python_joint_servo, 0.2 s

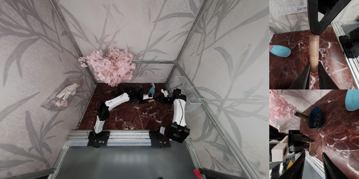R joints -22 73 75 -80 -54 -13, 258 -262 273, 42 70 -58, 12 -68 -73, 46. L joints -52 119 112 -37 29 32, 271 -187 224, -2 -79 -62, -99 8 -8, 19. Camera -131 -36 899, 64 -2 -77, -1 -100 2
right.servo_j([-0.383, 1.277, 1.301, -1.390, -0.944, -0.219])
right.gripper.move(0.046)
left.servo_j([-0.915, 2.084, 1.952, -0.647, 0.514, 0.553])
left.gripper.move(0.019)

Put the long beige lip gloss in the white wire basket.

right.servo_j([-0.358, 1.267, 1.271, -1.342, -0.982, -0.153])
left.servo_j([-0.910, 2.082, 1.963, -0.632, 0.527, 0.551])
left.gripper.move(0.006)
